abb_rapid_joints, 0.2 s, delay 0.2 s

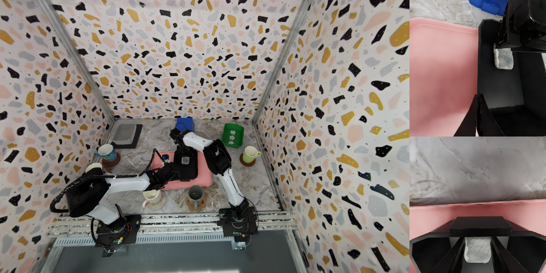R joints 39 131 106 -60 6 42, 370 -26 37, 16 -1 -99, -5 -100 1, 40. L joints -56 90 39 -5 -24 -53, 251 50 52, 64 -22 -74, -2 -96 26, 4. Camera -180 -62 891, 64 -9 -76, -8 -100 5
T_ROB_R: MoveAbsJ [39.2,130.7,105.9,-59.9,5.5,42.2], vmax, fine, tool0;
T_ROB_R: g_MoveTo 40.3;
T_ROB_L: MoveAbsJ [-56.4,89.5,39.5,-4.9,-24.1,-52.7], vmax, fine, tool0;
T_ROB_L: g_MoveTo 4.2;

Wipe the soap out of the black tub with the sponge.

T_ROB_R: MoveAbsJ [39.1,131.2,104.2,-58.0,5.0,41.5], vmax, fine, tool0;
T_ROB_R: g_MoveTo 33.9;
T_ROB_L: g_MoveTo 0.0;
